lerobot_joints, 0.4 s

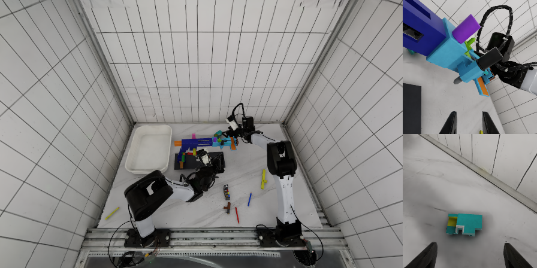R joints 9 137 102 -1 -30 -18, 598 -110 81, 58 61 -53, 71 -70 -3, 66. L joints -54 102 41 55 -26 -51, 333 -36 179, 87 -48 -10, -25 -61 75, 22. Camera -120 61 893, 65 0 -76, 0 -100 0
{"right_j1.pos": 9.5, "right_j2.pos": 137.3, "right_j3.pos": 101.7, "right_j4.pos": -1.2, "right_j5.pos": -30.1, "right_j6.pos": -17.6, "right_grip.pos": 72, "left_j1.pos": -53.6, "left_j2.pos": 101.6, "left_j3.pos": 40.6, "left_j4.pos": 55.1, "left_j5.pos": -25.8, "left_j6.pos": -51.4, "left_grip.pos": 23}

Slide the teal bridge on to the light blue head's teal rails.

{"right_j1.pos": 11.8, "right_j2.pos": 140.9, "right_j3.pos": 104.3, "right_j4.pos": 3.7, "right_j5.pos": -25.3, "right_j6.pos": -14.0, "right_grip.pos": 72, "left_j1.pos": -53.6, "left_j2.pos": 101.6, "left_j3.pos": 40.6, "left_j4.pos": 55.1, "left_j5.pos": -25.8, "left_j6.pos": -51.4, "left_grip.pos": 23}
